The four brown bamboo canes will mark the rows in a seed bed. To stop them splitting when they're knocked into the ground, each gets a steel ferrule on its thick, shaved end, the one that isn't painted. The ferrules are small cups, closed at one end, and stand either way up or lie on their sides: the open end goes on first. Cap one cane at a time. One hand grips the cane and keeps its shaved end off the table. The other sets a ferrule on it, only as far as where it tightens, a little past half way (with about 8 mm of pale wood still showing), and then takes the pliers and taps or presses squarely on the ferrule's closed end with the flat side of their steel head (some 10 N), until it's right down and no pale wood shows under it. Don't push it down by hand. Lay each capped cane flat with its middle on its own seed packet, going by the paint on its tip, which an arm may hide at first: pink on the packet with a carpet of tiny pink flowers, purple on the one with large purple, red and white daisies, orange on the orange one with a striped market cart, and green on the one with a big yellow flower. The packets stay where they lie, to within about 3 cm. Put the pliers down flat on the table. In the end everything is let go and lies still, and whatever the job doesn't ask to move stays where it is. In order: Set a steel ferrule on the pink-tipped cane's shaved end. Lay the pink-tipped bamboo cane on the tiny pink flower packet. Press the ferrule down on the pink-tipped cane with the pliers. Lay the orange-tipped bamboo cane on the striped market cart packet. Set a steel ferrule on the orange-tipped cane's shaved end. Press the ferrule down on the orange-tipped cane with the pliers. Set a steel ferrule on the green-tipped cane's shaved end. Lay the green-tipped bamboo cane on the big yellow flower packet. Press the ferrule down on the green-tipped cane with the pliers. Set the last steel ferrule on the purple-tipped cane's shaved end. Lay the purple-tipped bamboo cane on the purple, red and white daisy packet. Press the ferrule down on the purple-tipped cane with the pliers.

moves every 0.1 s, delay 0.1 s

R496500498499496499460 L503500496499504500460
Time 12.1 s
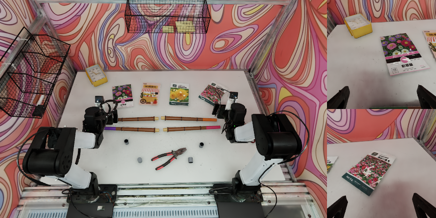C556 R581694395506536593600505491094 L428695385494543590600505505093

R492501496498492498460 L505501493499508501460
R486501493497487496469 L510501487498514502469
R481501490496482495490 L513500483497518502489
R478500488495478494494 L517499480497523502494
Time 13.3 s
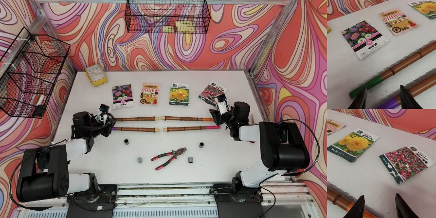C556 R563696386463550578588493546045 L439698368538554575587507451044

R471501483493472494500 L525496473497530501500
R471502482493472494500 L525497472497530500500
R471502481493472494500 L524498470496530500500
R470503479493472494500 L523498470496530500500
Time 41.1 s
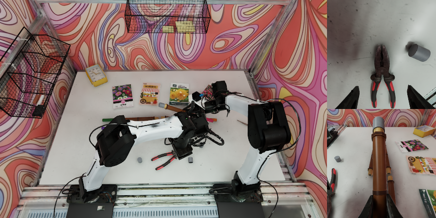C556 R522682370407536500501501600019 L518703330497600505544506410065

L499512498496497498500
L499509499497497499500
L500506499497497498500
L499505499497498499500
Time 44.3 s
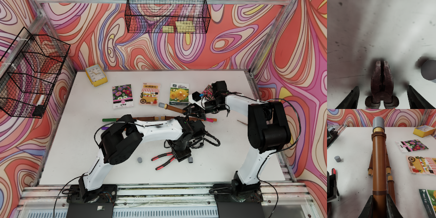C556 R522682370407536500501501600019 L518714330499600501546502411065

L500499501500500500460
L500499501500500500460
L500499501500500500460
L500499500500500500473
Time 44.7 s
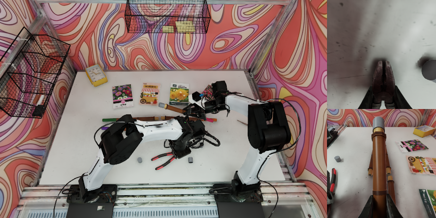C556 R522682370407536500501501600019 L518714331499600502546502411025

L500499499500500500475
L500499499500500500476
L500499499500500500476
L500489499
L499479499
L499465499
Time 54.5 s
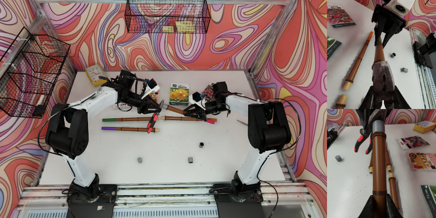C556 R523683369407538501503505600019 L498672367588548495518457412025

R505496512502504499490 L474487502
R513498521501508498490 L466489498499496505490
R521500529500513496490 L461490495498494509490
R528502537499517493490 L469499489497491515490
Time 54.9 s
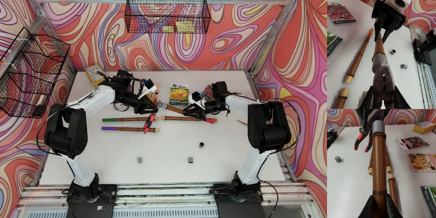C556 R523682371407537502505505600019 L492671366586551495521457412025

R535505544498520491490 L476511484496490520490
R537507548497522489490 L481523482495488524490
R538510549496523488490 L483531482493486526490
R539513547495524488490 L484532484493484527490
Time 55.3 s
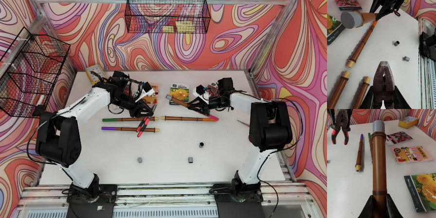C556 R530683382411542516521508597019 L489675359575566499534460415025

R540512547495524488490 L483530488494483527490
R542512548495525488490 L486527490495482527490
R543510549496525488490 L489526491495481527490
R544510549496525488490 L494525491495481527490
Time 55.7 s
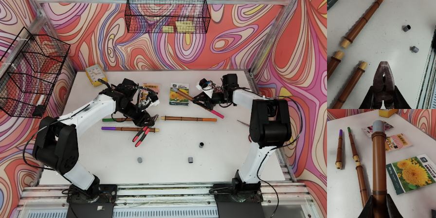C556 R538686393419551529539511591019 L490683352558582501551465421025

R544510548496525488490 L496524490496481528490
R545510548496526488490 L499523491496480529490
R546509548497526488490 L502523492495479529490
R548509548497526488490 L504523495495479530490
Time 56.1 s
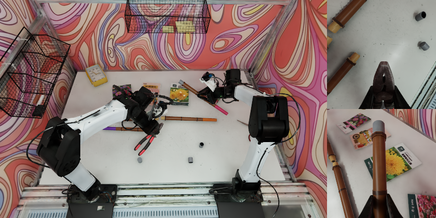C556 R546688405430559540556512582019 L495689345538593502565476428025

R549508548497526487490 L503523495496479530490
R550508547497527487490 L500526494497479530490
R550508545496527488490 L497528493497480530490
R551511542495527488490 L490534498498483526490
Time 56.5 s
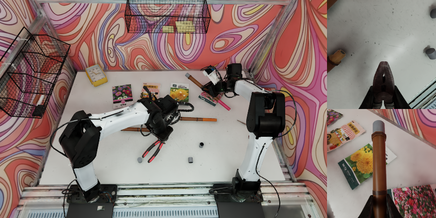C556 R555690418443565550572509569019 L504696340516599501577488438025

R552513541495527488490 L484539502499486522490
R550521537495525489490 L479538506500489516490
R547526532495523490490 L479533510501492512490
R540523523497518491490 L480525510502494510490
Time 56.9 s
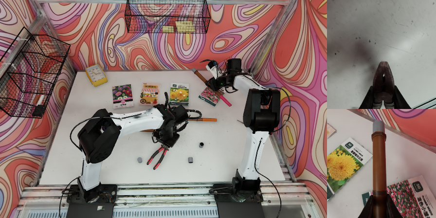C556 R562695429458572555583507555019 L506706337506600499583495444025

R534523516498515492490 L481521510502496509490
R530519513500512493490 L482518509501496509490
R528517513502510494490 L481517509501497509490
R526516514503509494490 L480517508500497509490
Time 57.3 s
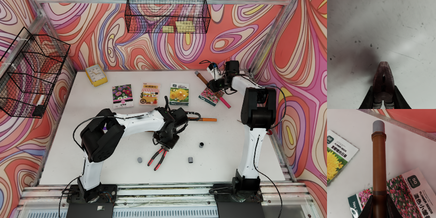C556 R565702430463575554587507549019 L506709338506600500583495445025

R525515512503508494490 L479514507500497509490
R524514510503508495490 L478512507500497509490
R524514509503507495490 L479510506500497509490
R523515508503507495490 L479510506500497510490
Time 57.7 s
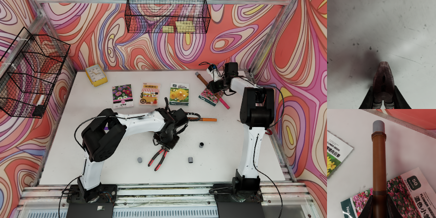C556 R566705431464575556587506548019 L506711338506600500583495445025

R523515508502507495490 L479509506500497510490
R523515508502507495490 L478509507500497510490
R523511508502507495490 L480508505500497509490
R523508507502507495490 L483504504500498507490
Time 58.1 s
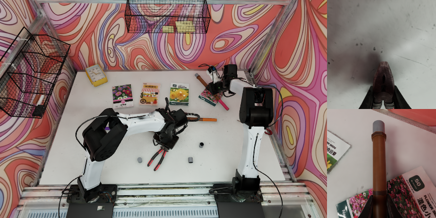C556 R566708432464575556587506548019 L504712339503600501585498447025

R523506507502507495490 L488503501500500505490
R523505507502507495490 L494501499500501503490
R523505507502507495490 L498500499
R523505506502507495490
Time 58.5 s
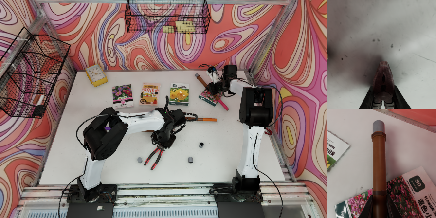C556 R567708432465575556588505548019 L501713340497600501585503448025

R520505505502506495490 L501500498
R514505503501504497490 L502500499
R506502502
L502500499
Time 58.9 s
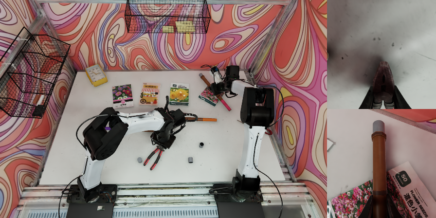C556 R572710433471575559590501543019 L500713340497600501585503447025

L502500499
R498499500 L502500499
R498499500 L502499500
R498499500 L502499500
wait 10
R500499500500500500519 L501499501500500499520
R500499500500500500519 L501499501500500499520
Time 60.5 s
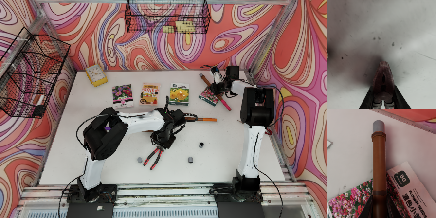C556 R572710433471575559590501543020 L500713340497600501585503447026

R500498500500500500517 L501498501500500499518
R500497500 L501498500
R500490500 L500490500
R500482500 L500482500
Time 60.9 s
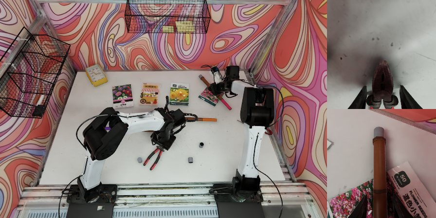C556 R572710433471575559590501543037 L500713340497600501585503447043

R497471496500498500508 L501470500500501500500
R495460494501496500508 L502459500500503500500
R486458484502489500500 L503459497500511499500
R479458477503484500500 L502464493500518500500
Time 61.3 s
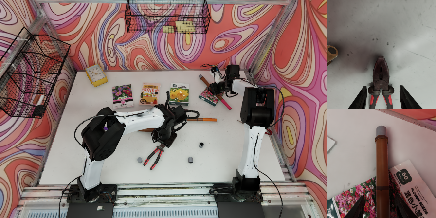C556 R571707431469576556589504545044 L503704341499600502584502445043

R472468469504478499500 L501478490499523502500
R466482462502476499500 L503488489499526502500
R463493458501474500500 L505494489499528501500
R463495459501473500500 L506496490499529501500
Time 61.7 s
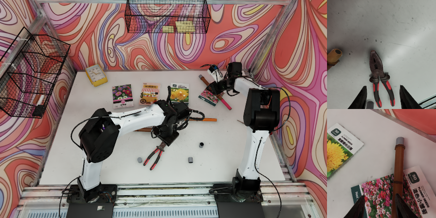C556 R563700422457575551579503561044 L504700339500600502569502428043

R464492460502473500500 L508497492499529500500
R465488460503473500500 L510497493499529500500
R465487459504473501500 L510499492499529500500
R465488458503473501500 L510502492499530501500
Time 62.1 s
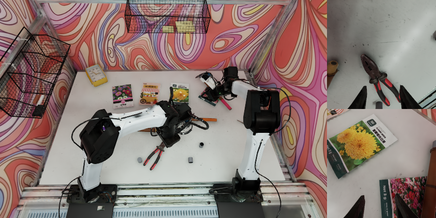C556 R553701411446574539562504578044 L507698338502600503547501412043

R465490458503473501500 L509504491498530502500
R465491457502473501500 L509506491498530502500
R465492455502473501500 L509506491498530502500
R466491454502473502500 L509506491498530502500
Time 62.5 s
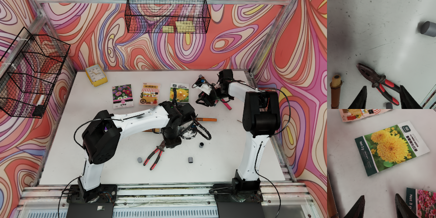C556 R543701401437573527541502591044 L510697336503600502521502402043

R467491454502474502500 L509506491498530502500
R468491453501474502500 L509506491498529502500
R470497455501476502500 L509506490497529502500
R472502456500479502500 L509506490497529502500
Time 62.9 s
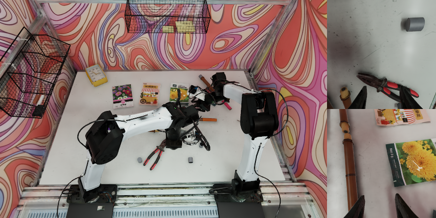C556 R534700390431572512518501598044 L513697335504600502493502400043

R478510463500485501500 L509506490497530501500
R483513470500491501500 L508506490498530502500
R490506482501495501500 L508506489498530502500
R495498491502497502500 L509506489497530502500
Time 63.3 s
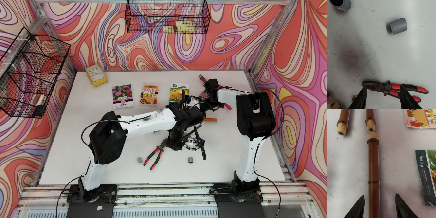C556 R528707379431572502507504600044 L516697334505600501466503406043

R497491497503498502500 L508507489497530502500
R498491496502498502500 L508507490497530502500
R498491495 L507507489497529502500
R498491494 L508507489497530502500
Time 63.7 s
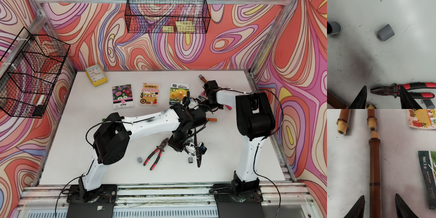C556 R528707380430571504507501600044 L519697333505600500442503419043

R499492494 L508507488497530502500
R499495494 L508507488497530502500
R500499495 L507507488497530502500
R500502496 L506507488497529503500
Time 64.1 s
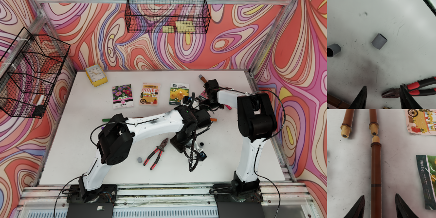C556 R527704380429570504505500600044 L523697331506600499421504438043

R500502497 L506507488496529503500
R500502498 L506508488496529503500
L506508487496530503500
L505508487497530503500
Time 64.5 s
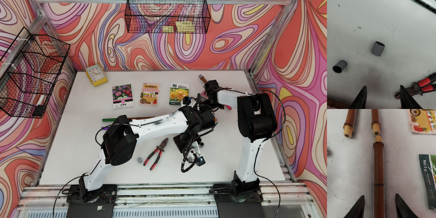C556 R528705379429570503505501600044 L526697330506600498408505462043

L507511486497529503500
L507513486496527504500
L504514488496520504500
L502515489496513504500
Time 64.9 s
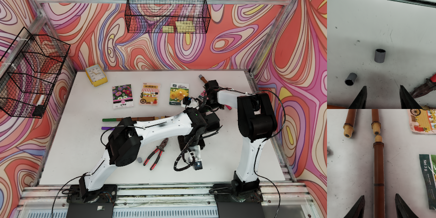C556 R528705379429570503505501600044 L531698328506600497401505487043

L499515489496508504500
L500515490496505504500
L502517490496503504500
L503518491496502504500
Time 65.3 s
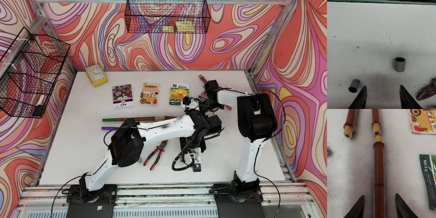C556 R528705379429570503505501600044 L531700327504600496400504493043

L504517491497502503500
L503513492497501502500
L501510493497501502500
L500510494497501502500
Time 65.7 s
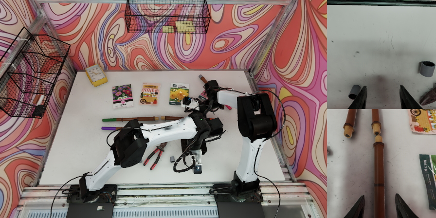C556 R528705379429570503505501600044 L532701326504600496400504494043

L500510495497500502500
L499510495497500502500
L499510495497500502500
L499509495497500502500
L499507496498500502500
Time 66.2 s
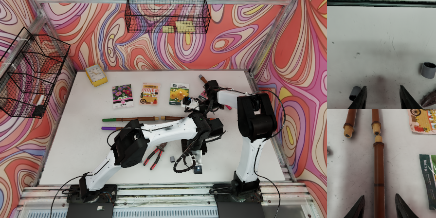C556 R528705379429570503505501600044 L532703325503600494400503494043

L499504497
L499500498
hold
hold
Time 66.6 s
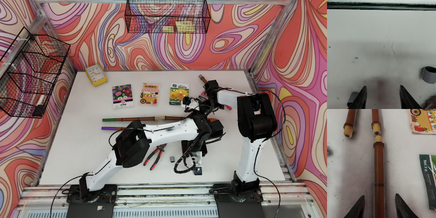C556 R527705379429570503505501600044 L532704325502600493400502494044

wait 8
R492495501 L490496500
R484490500500499499500 L481493501500499500500
R473490501500498499500 L470492502500498500500
R469491504 L471485504501498496500
R478492508 L482484508502498494500
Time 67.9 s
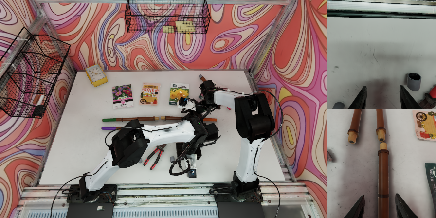C556 R520703377429570499501502600044 L522706322496599490400495493044

R484499509501502499500 L487490509503498493500
R489503510 L491498508503499493500
R490506510501502499500 L488502506502499495500
R490507509 L492500507502499495500
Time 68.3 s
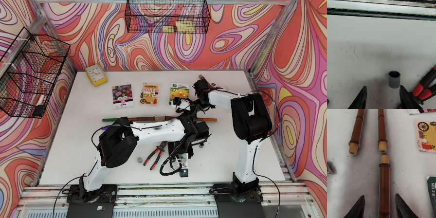C556 R515703377429570500500501600044 L515706322496599490401495491044

R494507508 L497497509503499494500
R497504509 L499496508503500494500
R500503509 L499496507503500494500
R500503509 L498496507503500494500
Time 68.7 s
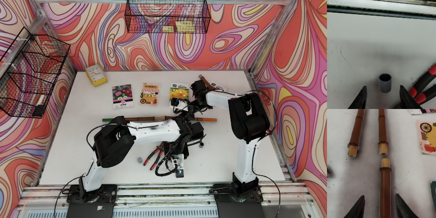C556 R514704376429570499500502600044 L512707322498600491401497489044

R500503508 L497496507502500495500
R500503508 L498496507502500495500
R500502506 L501495508502500495500
R501501504 L503495506502500495500
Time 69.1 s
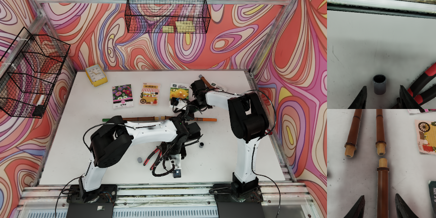C556 R513704378429571500501501600044 L509708322498600491401497489044

R501500502 L505493506502501495500
L505493505502501495500
L504493505502501496500
L504492505502500496500
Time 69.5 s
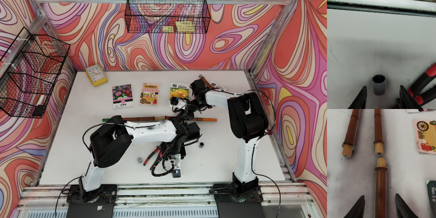C556 R513704378430571501502501600044 L510708323499600491401498489044

L503493505502500496500
L502496504
hold
hold
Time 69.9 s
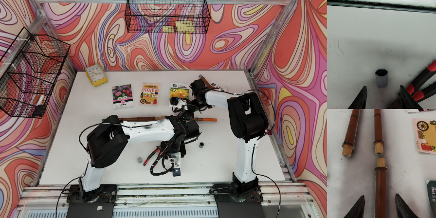C556 R513704378430571501502501600044 L511706324503600493401502489044

L500502499
L499502499
hold
hold
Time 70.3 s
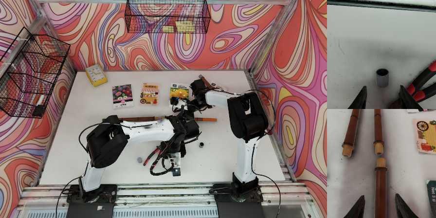C556 R513704378430571501502501600044 L511706324503600493401502489044

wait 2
R505501500 L501505501
R511502499 L501510503
R519503499500501501500 L501516503
R527505498 L500522503
R530506494499501501500 L500524502
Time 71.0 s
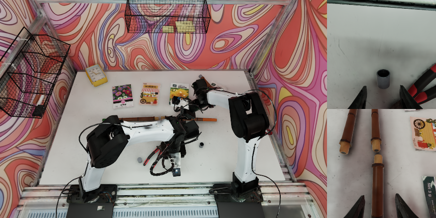C556 R518705381430571503504500600044 L511708324504600494401503489044

R527505490 L500524502
R521502488499499501500 L500521502
R513503488 L500515502
R508505489 L499512502
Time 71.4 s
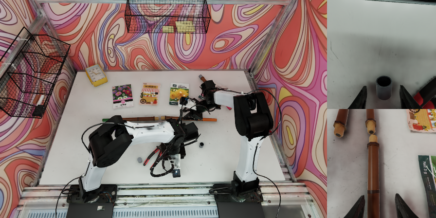C556 R526708381431572505507500600044 L512712325504600494401504489044

R505505490500498502500 L498510501
R504504492500498503500 L497510501499500503500
R502506493500499503500 L497510500499500503500
R501507494500499503500 L497510501499500503500
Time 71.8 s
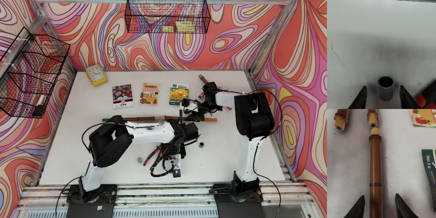C556 R528709380431572505506500600044 L512712325504600494401504489044

R499510493 L497508501499500503500
R499510493498498502500 L499505501
R499508493498498502500
R499505493
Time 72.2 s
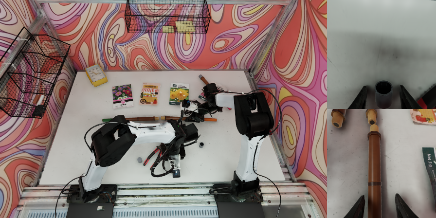C556 R528712380431572505506500600044 L511714325503600493401502489044

R499501493
R499500494
R499500494
R499501494
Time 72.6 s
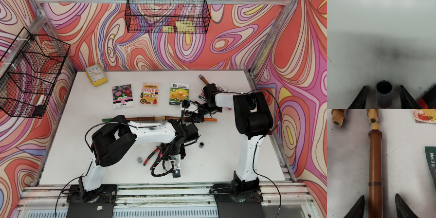C556 R528712380430571504505500600044 L511714325502600493401501489044

R500501495
R500501496
R501500499
R501499499
